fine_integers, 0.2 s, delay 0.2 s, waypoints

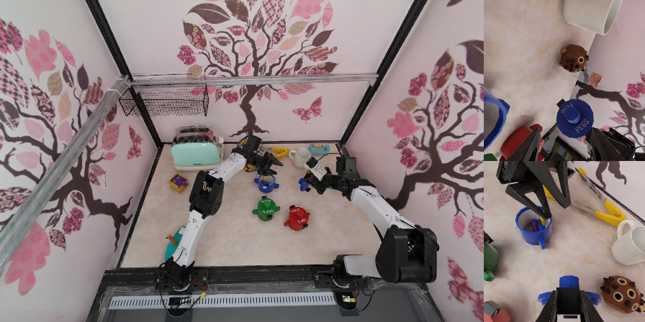R 354 -227 169, 59 50 -63, 72 -68 14, 22. L 440 -106 134, -1 -86 -51, 29 -49 82, 48. Camera -139 68 879, 65 0 -76, -2 -100 -1
35355,-22665,16871,-23998,-11372,-12234,2237,43957,-10645,13387,20848,3018,-1929,4761

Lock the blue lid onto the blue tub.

39926,-18747,18371,-18292,-12607,-16269,0,45494,-11435,15081,20168,3056,-1639,4800
